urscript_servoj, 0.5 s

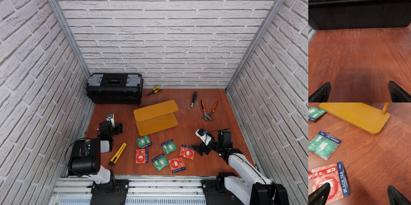R joints 1 57 18 -13 -34 -38, 241 -211 73, 51 56 -65, 75 -66 3, 89. L joints 8 90 22 38 2 6, 374 346 58, 86 8 -51, 5 -100 -7, 89. Camera -115 62 931, 61 0 -79, 0 -100 0
servoj([0.0136, 0.9904, 0.3188, -0.2182, -0.5990, -0.6562]) # right
rq_move(0) # right
servoj([0.1330, 1.5630, 0.3759, 0.6687, 0.0323, 0.1107]) # left
rq_move(0) # left

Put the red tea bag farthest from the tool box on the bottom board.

servoj([0.0513, 1.0194, 0.3621, -0.4712, -0.7317, -0.9697]) # right
